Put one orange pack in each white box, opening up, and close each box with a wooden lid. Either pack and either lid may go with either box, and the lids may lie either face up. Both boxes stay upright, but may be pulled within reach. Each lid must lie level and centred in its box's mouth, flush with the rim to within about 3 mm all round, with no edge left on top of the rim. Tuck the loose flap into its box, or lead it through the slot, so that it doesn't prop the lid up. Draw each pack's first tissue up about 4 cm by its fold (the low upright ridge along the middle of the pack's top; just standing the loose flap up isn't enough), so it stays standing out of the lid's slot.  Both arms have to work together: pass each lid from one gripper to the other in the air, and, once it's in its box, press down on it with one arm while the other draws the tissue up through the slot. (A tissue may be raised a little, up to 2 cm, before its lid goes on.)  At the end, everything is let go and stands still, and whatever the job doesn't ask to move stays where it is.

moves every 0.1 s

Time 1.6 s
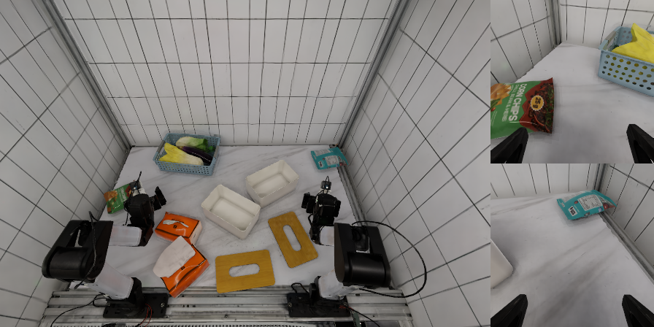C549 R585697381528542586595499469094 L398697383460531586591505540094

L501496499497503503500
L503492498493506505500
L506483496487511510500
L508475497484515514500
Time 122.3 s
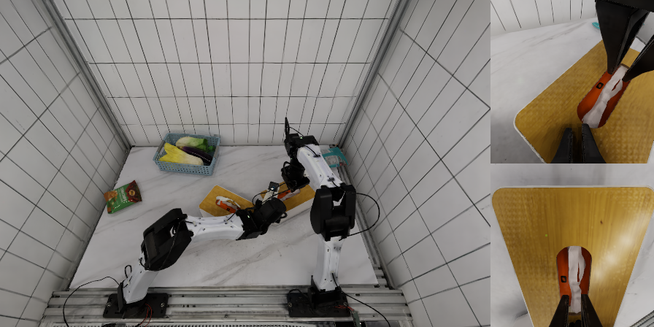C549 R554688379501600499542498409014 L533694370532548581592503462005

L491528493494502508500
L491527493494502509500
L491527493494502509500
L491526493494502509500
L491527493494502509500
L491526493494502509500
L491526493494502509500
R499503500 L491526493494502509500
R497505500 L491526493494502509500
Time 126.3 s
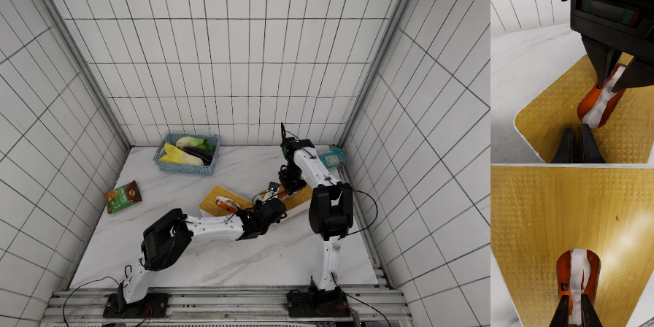C549 R552693379501600497544497410014 L533694370532548582592503462005

L491517493495502508500
L491517494495502508500
R500501501 L491517493494502508500
R500503502501500500500 L491516493494502508500
R500504502 L491516493495502508500
R500506502 L491516494495502508500
R500508501 L491516493494502508500
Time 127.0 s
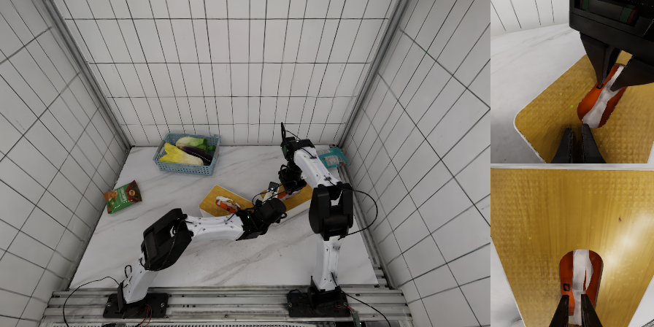C549 R552693380501600498544498410014 L533694370532548582592503462005

R500510500 L491515494494502508500
R500511498 L491515494495502508500
R500512498 L491515493495502508500
R500511498 L491515493495502508500
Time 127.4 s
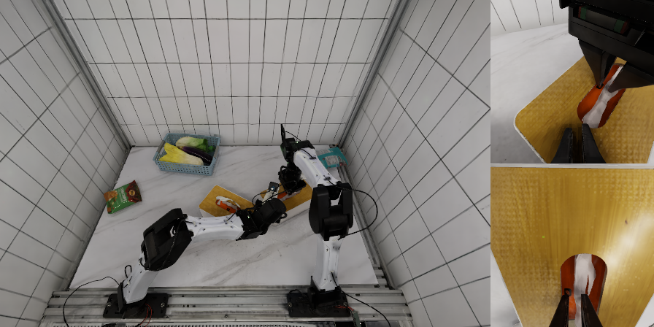C549 R552694380501600499544498410014 L533694370532548582592503462005

R500511498 L491515494495502508500
R500512498 L491514494495502508500
R500500500 L491514494495502508500
L491514493495502508500
L492513493495502508500
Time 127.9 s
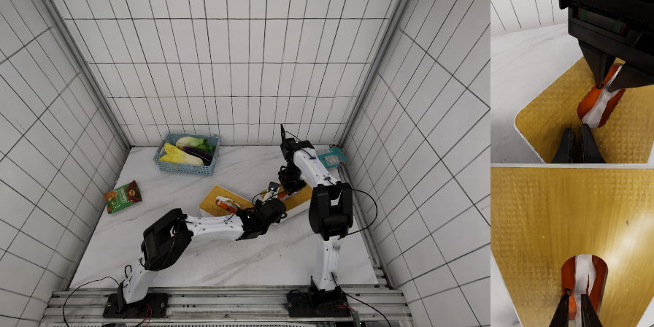C549 R552694380501600499544498410014 L533694370532548582592503462005

L492513493495502508500
L491513494495502508500
L491512494495502507500
L492512494495502507500
L492512493495502507500
R500501498 L492512493495502508500
R501501497 L492512494495502508500
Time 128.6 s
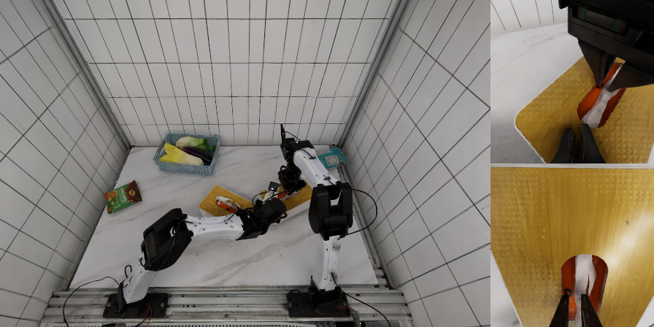C549 R552694380501600498544498410014 L533694370532548581592503462005

R501501497 L491512494495502507500
R501501496 L492512494495502507500
R501501497 L492512494495502507500
R501501497 L492512493495502507500
R501501497 L492512494495502507500
R501501497 L492512494495502507500
R501501497 L492512494495502507500
R501501497 L492512493495502507500
R501500497 L492512493495502507500
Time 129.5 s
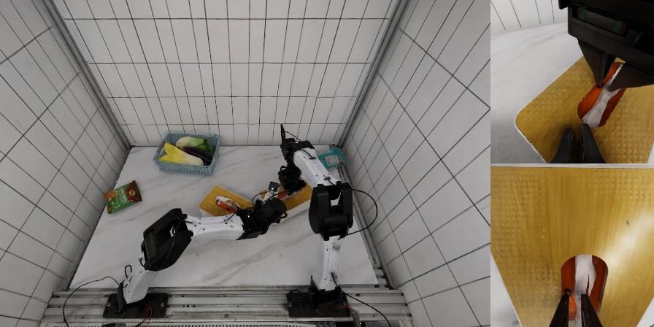C549 R552695380501600499544499410014 L533694370532549581592504461005

R501500497 L492512494495502507500
R501500497 L492512494495502507500
R501500497 L492512494495502507500
R501500497 L492512494495502507500
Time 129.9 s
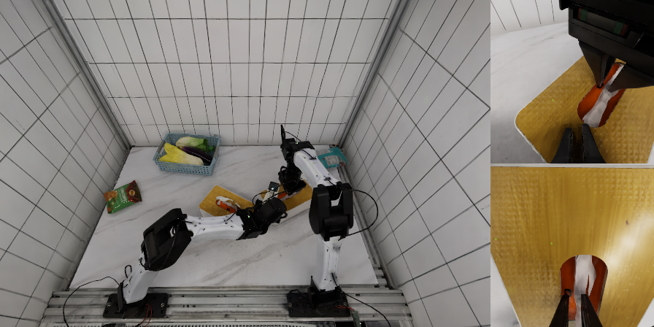C549 R552695380501600499544499410014 L533694370532549581592504461005

R501500497 L492512494495502507500
R501500497 L492512494495502507500
R500500498 L492512493495502507500
L492512493495502507500
L492512493495502507500
L492512494495502507500
L492512494495502507500
L492512494495502507500
L492512494495502507500
R500501499 L492512494495502507500
R500502502 L492512494495502507500
R499503506503500501500 L492512494495502507500
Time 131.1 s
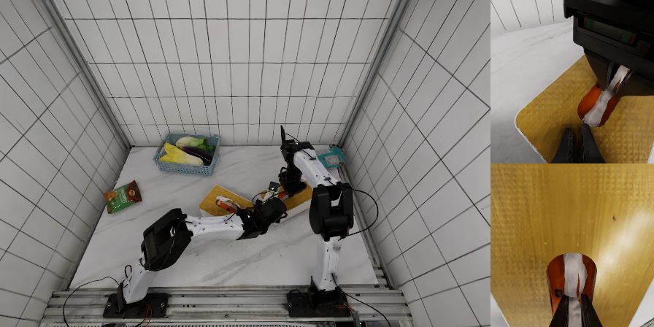C549 R553695378502600496544495410014 L533694370532549581592504461005

R499505506503500501500 L492512493495502507500
R499505507504500501500 L493512493495502507500
R499505508504500501500 L492512494495502507500
R499504509504500501500 L492512494496502507500
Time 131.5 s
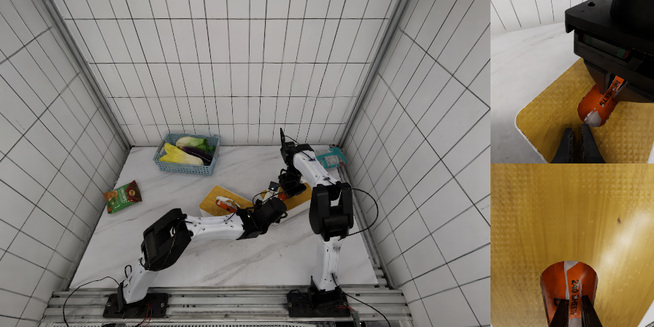C549 R553698377502600495544495410014 L533694370532549581592504461005

R499503509504500501500 L492512494496502506500
R499504508504500501500 L492512494496502506500
R499505508504500501500 L492512494495501506500
R499504508504500501500 L492512494495501506500
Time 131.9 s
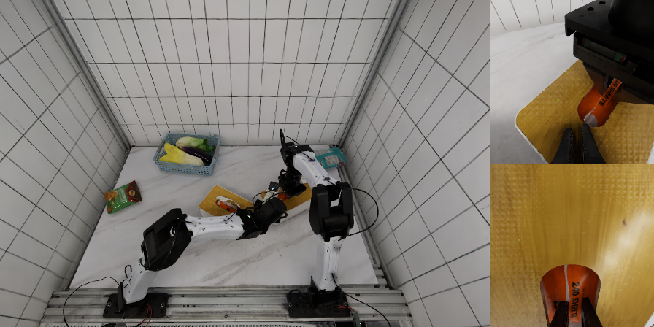C549 R553698377501600496544496410014 L533694370532549581592504461005

R499503508504500501500 L492512494496502506500
R499502507503500501500 L492512494496502506500
R499502507503500501500 L492512494496502506500
R499502507 L492512494496502506500
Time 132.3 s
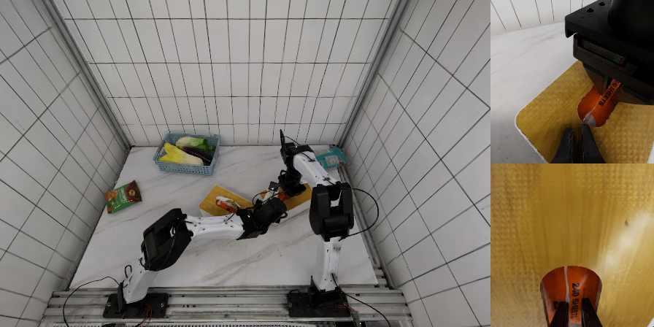C549 R553699378501600496544496410014 L533694370532549581592504461005

R499502507 L492512494496501506500
R499501506 L492512494496501506500
R499501505 L492512494496502506500
R499501505 L492512494496502506500
R500501505 L492512494496502506500
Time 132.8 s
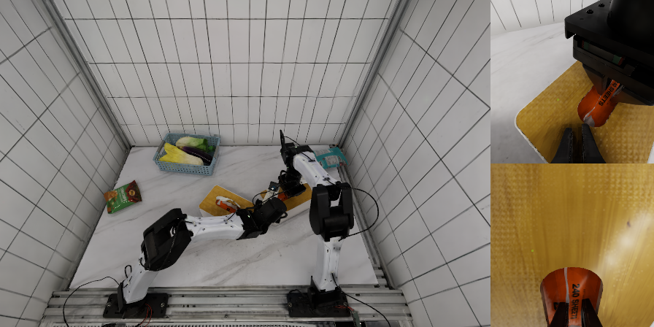C549 R553699378501600496544496410014 L533694370532549581592504461005

R499500505502500500487 L492512494496501506500
R499500505502500500487 L492512494496501506500
R500501503501500500496 L492512494496502506500
R502503500 L492512494496502506500
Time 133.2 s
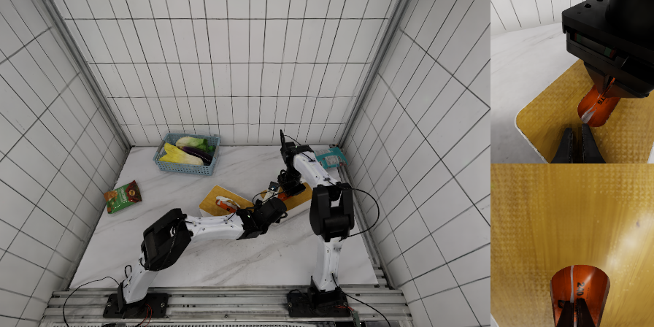C549 R552698379500600499544499410005 L533694370532549581592504461005

R501503500 L492512494496502506500
R501502500 L492512494496501506500
R501502500 L492512494496501506500
R501502500 L492512494496502506500
R500502500 L492512494496502506500
R501502500 L492512494496502506500
R501502500 L492512494496501506500
R501502500 L492512494496501506500
L492512494496502506500
L492512494496502506500
R500496500 L492512494496502506500
R501491500 L492512494496502506500
R501485500 L492512494495501506500
R501479501 L492512494495501506500
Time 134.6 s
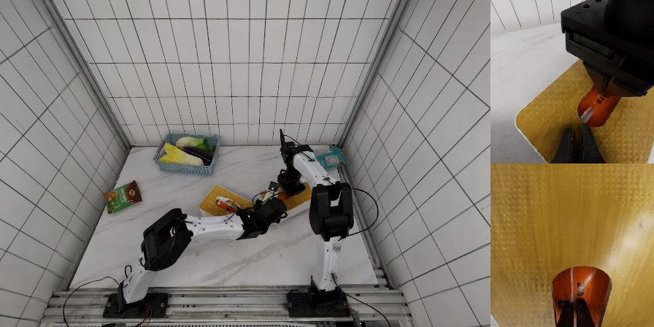C549 R552698379500600498544498410005 L533694370532549581592504461005

R500473501 L492512494496502506500
R501469498 L492512494496502506500
R501467495 L492512494496502506500
R502468493 L492512494496502506500
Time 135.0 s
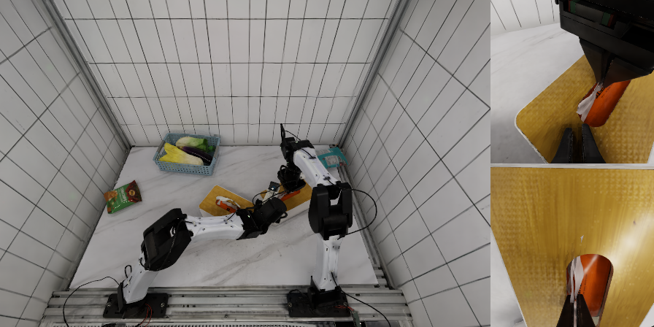C549 R552694381500600500544499410005 L533694370532549581592504461005

R502474493 L492512494496502506500
R502480493 L492512494495501506500
R502485493 L492512494495501506500
R502486493 L492512494496502506500
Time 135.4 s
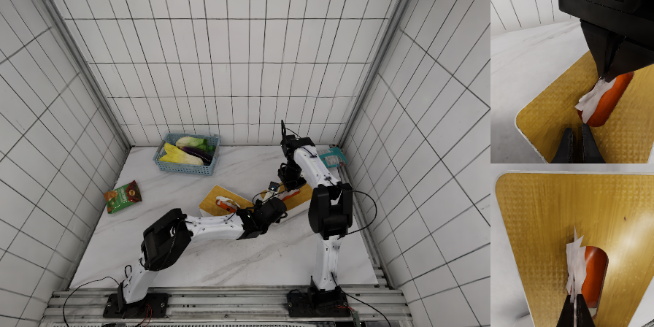C549 R552691381500600500544500410005 L533694370532549581592504461005

R502486493 L492512494496502506500
R501487493 L492512494496502506500
R501490493 L492512494496502506500
R501493494 L492512494496501506500
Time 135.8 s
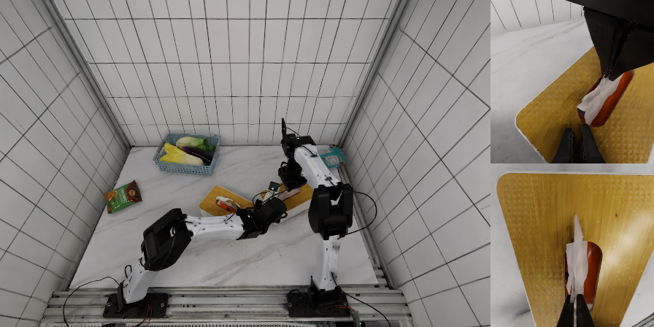C549 R552689380500600498544498410005 L533694370532549581592504461005

R501494496 L492512494496501506500
R501494497 L492512494496502506500
R501494498 L492512494496502506500
R500495499 L492512494496502506500
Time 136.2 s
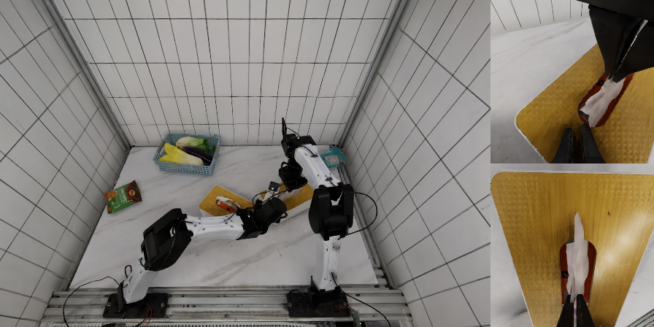C549 R552688379501600498544497410005 L533694370532549581592504461005

R500497501 L492512494496502506500
R500499502 L492512494496501506500
R499501502 L492512494495501506500
R499501502 L492512494496502506500
R499501502 L492512494496502506500
R500501502 L492512494496502506500
R499501502 L492512494496502506500
R500501502 L492512494496501506500
R499501502 L492512494496501506500
R500501502 L492512494496502506500
R499501502 L492512494496502506500
R500501502 L492512494496502506500
R499501502 L492512494496501506500
R499501502 L492512494496501506500
L492512494496502506500
L492512494496502506500
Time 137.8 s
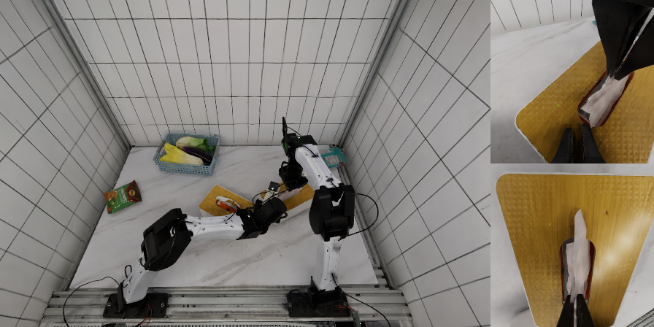C549 R552688379501600499544498410005 L533694370532549581592504461005

L492512494496502506500
L492512494496501506500
L492512494496501506500
L492512494496502506500
L492512494496502506500
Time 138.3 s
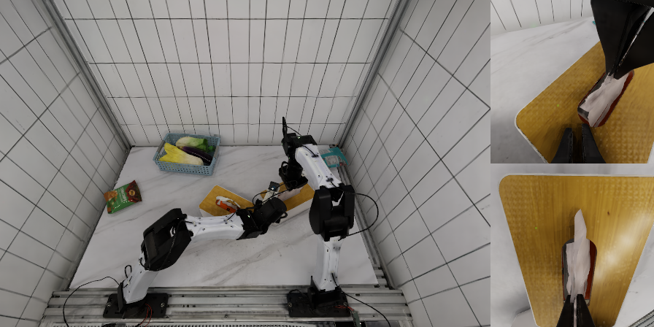C549 R552688380501600499544499410005 L533694370532549581592504461005

R500501500499500500522 L492512494496502506500
R500501499499500500522 L492512494496502506500
R500501499499500500517 L492512494495501506500
L492512494495501506500
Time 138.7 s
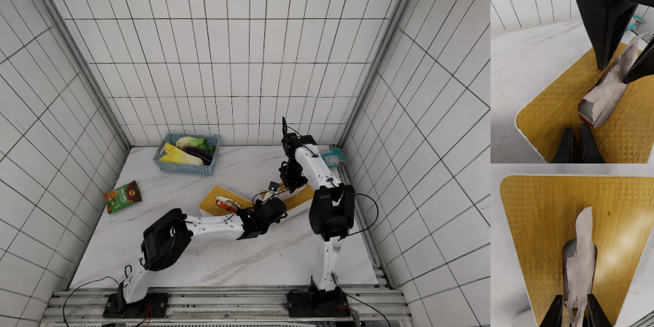C549 R552688380501600499544499410025 L533694370532549581592504461005

L492512494496502506500
L492512494496502506500
R500494499 L492512494496502506500
R500486499 L492512494496502506500
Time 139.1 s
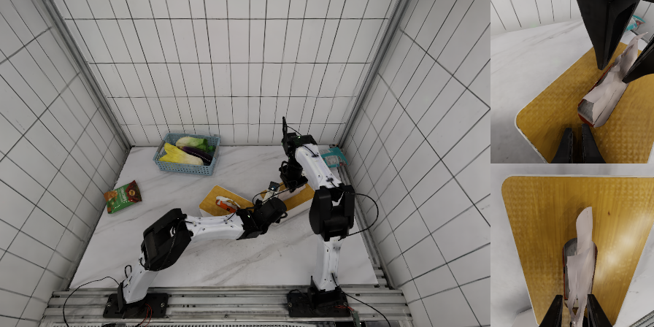C549 R552686380501600500544500410026 L533694370532549581592504461005

R501473498502500500500 L492505493496502506500
R502467496503500501500 L491498492496501506500
R520470480502506500506 L490483491495501506500
R536471466502512500506 L490470489496501506500
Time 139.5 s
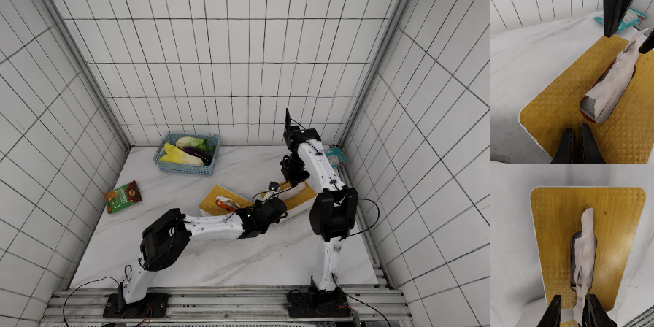C549 R554678380500600505542504409029 L531694369530553580592507461005

R553472453501517500540 L489455490497501504500
R560474448500520500540 L490441492
R556479452501519500540 L474427502501495496500
R550486455502518500525 L459415512504489492500
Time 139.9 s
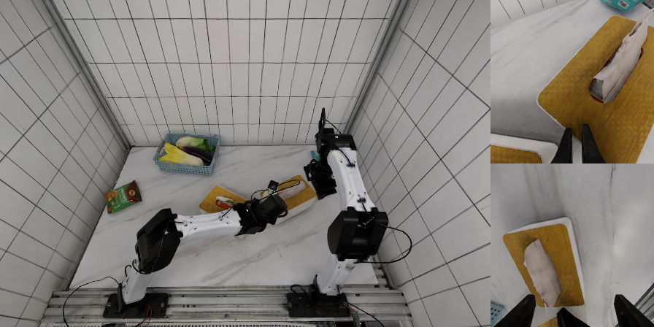C549 R573669365501600509521508402084 L525690366524561575590514459005

R536492465501513500515 L443412520506485490506
R524494474500508500500 L432415527507481490506
R511498486499503500500 L423432529507479493534
R503502491 L420448527506479495531
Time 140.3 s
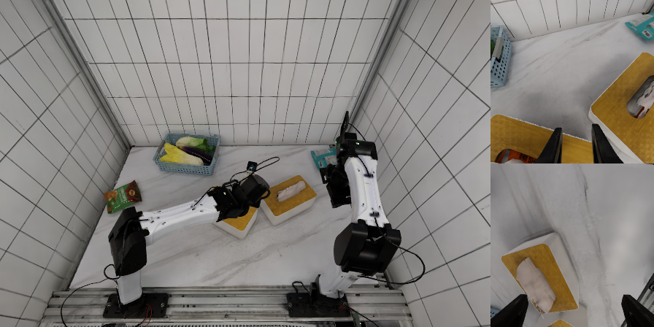C549 R582666358502599511509511401093 L506673373515560579596510474032

R499503493 L418463525506480496540
R498503493 L418468525507480496538
R498503494 L418468526508481495540
R499503494 L420466526509481494523
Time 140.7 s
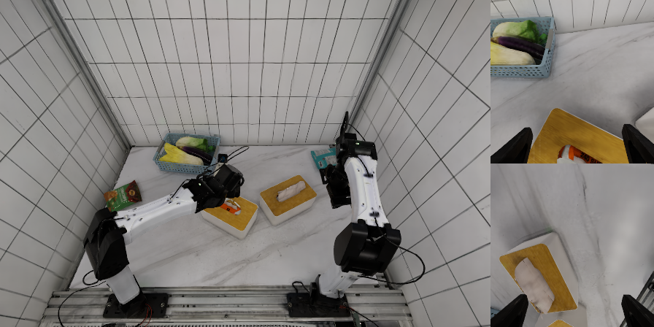C549 R582667357502599510509510401093 L480673380497562579599513493088

R499502494 L426465525510482494510
R499500496 L432465524511484494500
R500499497 L451467519511489495500
L466467515511492495500
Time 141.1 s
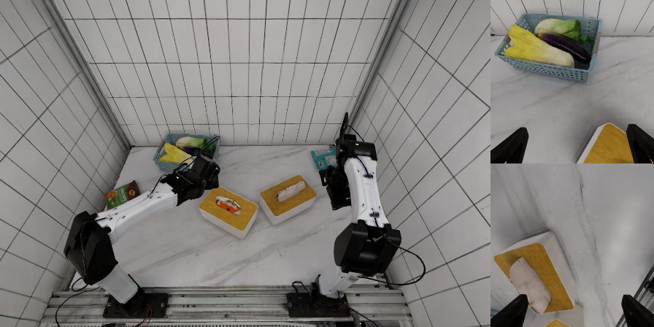C549 R581667356502600509510508401093 L457672386483562577598514511093

L484467510511496495500
L495467507511499494500
L499467505511500494500
L500466505511500494500
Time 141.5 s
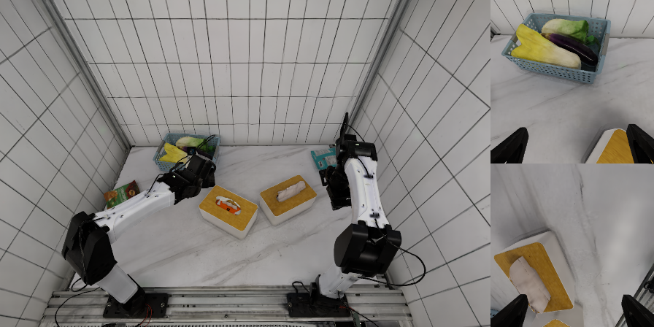C549 R581667356502600509511509401093 L455672387482562577598514512093

L501466505511500494500
L501466505511500494500
L501469505510500495500
L501479505507499496500
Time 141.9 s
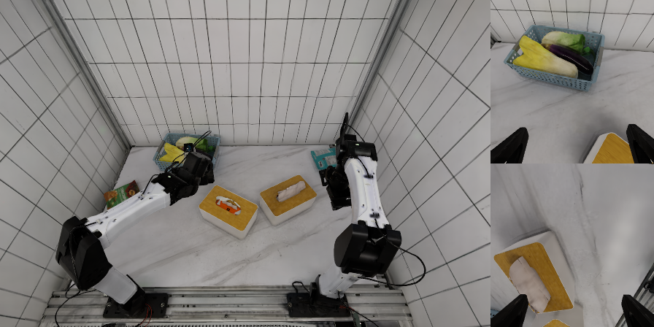C549 R581667356502600509511509401093 L455665388485557581599509512093

L501490504504499498500
L500497503
L500498502
hold
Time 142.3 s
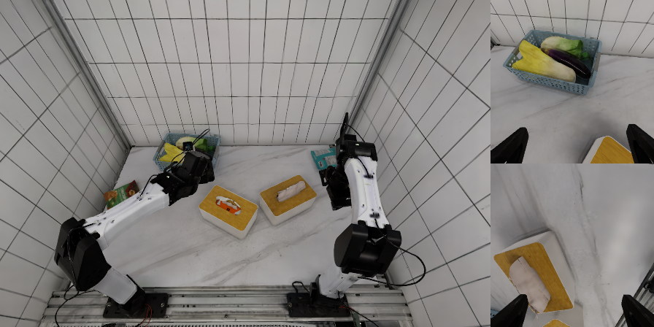C549 R581667356502600509511509401093 L456664388486555582599507512093

hold
hold
hold
hold
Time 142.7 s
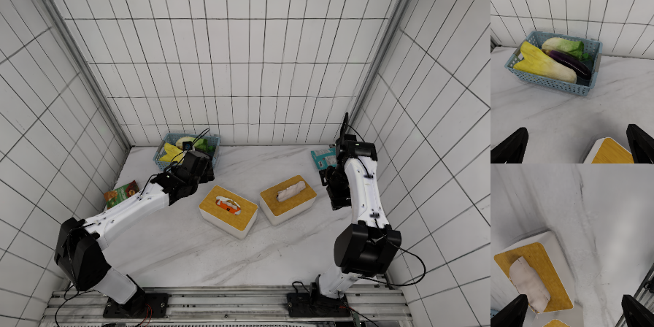C549 R581667356502600509511509401093 L456663388485554583599507513093

hold
L500502500
L500503500
L500503500
L500503500
L500503500
L500503500
L500502500
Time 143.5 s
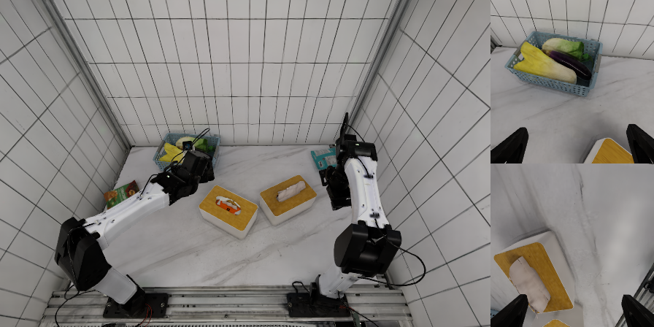C549 R581667356502600509511509401093 L456663389485554583599507513093

hold
hold
hold
hold
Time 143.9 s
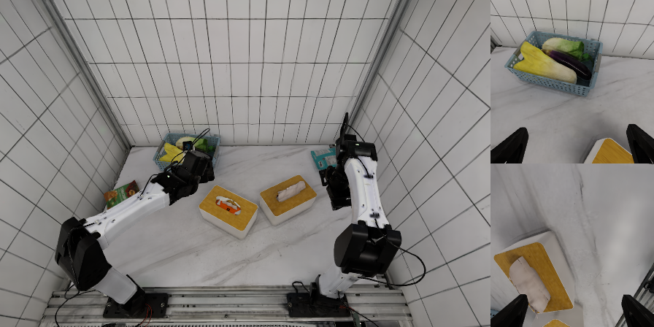C549 R581667356502600509511509401093 L456664389485554582599507513093

hold
hold
hold
hold
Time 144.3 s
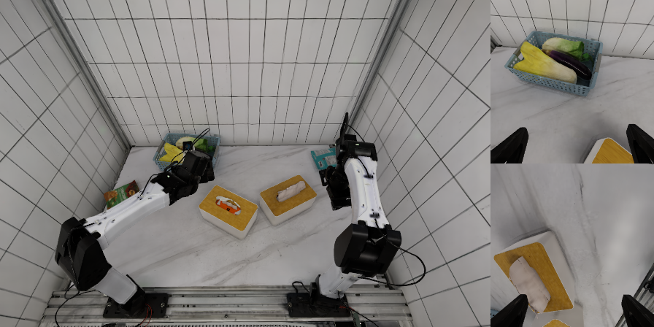C549 R581667356502600509511509401093 L456664389485555582599507513093

done
